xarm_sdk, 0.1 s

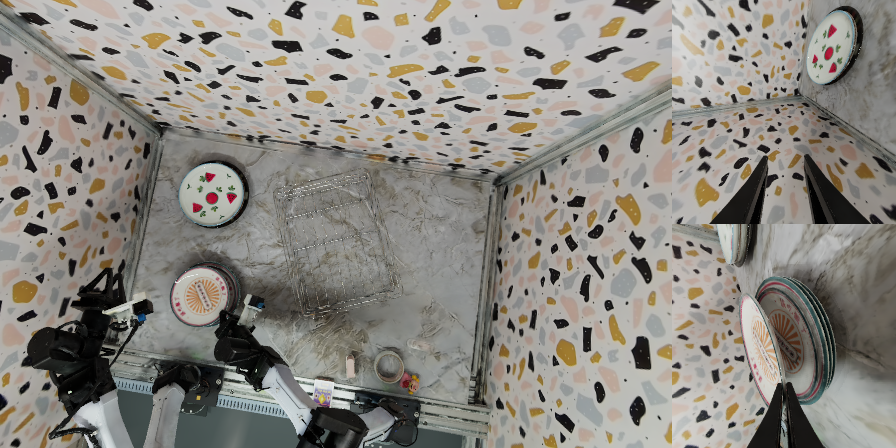R 210 221 79, 41 71 -58, -26 -51 -82, 4. L 295 436 299, 92 11 -37, -37 -6 -93, 36. Camera 399 -89 1119, 12 2 -99, 16 -99 0
right.set_servo_cartesian([210.0, 221.4, 78.6, -125.2, -1.3, -29.1])
right.set_gripper_position(38)
left.set_servo_cartesian([294.6, 435.9, 298.6, -111.7, -0.8, -82.9])
left.set_gripper_position(332)

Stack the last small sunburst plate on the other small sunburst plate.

right.set_servo_cartesian([216.0, 222.7, 56.5, -124.4, -1.6, -28.6])
right.set_gripper_position(0)
left.set_servo_cartesian([294.5, 435.9, 298.3, -111.8, -0.8, -83.0])
left.set_gripper_position(335)
